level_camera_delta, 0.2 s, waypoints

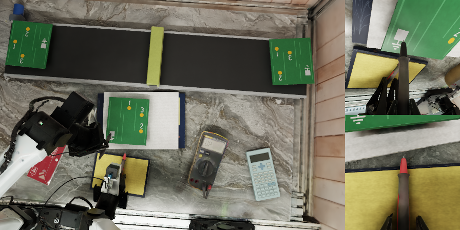R -181 953 -91, 15 77 62, 98 -2 -22, 26. L -212 858 7, 38 90 -21, 89 -30 35, 12. Camera 981, -1 99 11, 100 1 0

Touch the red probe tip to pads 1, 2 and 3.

R500500500500500500486 L500500500500500500488
